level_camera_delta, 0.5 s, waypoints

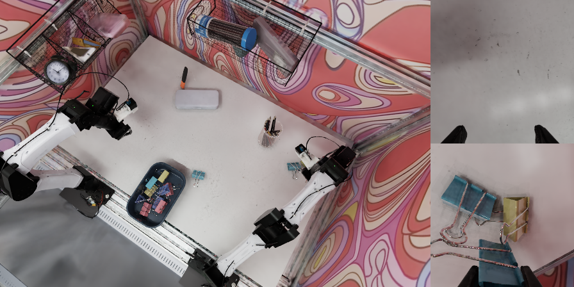R 381 960 192, 10 97 22, 81 -21 54, 33. L -360 901 356, 21 96 18, 68 -1 -73, 56. Camera 1037, 0 95 30, 100 0 0

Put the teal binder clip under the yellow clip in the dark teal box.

R418420462513496501467 L500500500500500500501
